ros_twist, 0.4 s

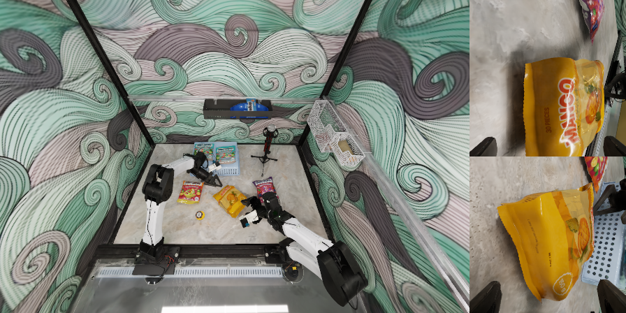R 205 -118 81, 40 71 -58, 55 32 77, 77. L 349 41 70, -28 -75 -60, -45 -45 77, 82. Camera -118 -49 894, 64 -1 -77, -1 -100 1

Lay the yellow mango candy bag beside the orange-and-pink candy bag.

right_twist: {linear: {x: 0.009, y: -0.021, z: -0.009}, angular: {x: 0.05, y: -0.14, z: 0.12}}
right_gripper: {position: 0.077}
left_twist: {linear: {x: 0.000, y: 0.000, z: 0.001}, angular: {x: 0.00, y: 0.00, z: -0.01}}
left_gripper: {position: 0.083}
